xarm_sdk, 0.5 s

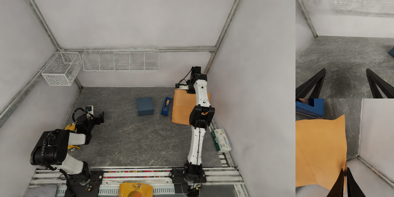R 558 -392 164, 45 -6 -89, 88 -11 46, 8. L 392 312 98, 95 -3 -30, -2 -100 4, 92. Camera -120 -57 873, 64 -1 -77, -1 -100 0
right.set_servo_cartesian([558.1, -392.3, 164.1, 152.8, 0.2, 82.5])
right.set_gripper_position(76)
left.set_servo_cartesian([392.2, 311.8, 97.6, 172.8, -72.3, 5.8])
left.set_gripper_position(850)

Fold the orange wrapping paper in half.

right.set_servo_cartesian([558.2, -393.5, 160.3, 153.0, -0.1, 81.9])
right.set_gripper_position(0)
left.set_servo_cartesian([392.2, 311.8, 97.7, 172.8, -72.3, 5.7])
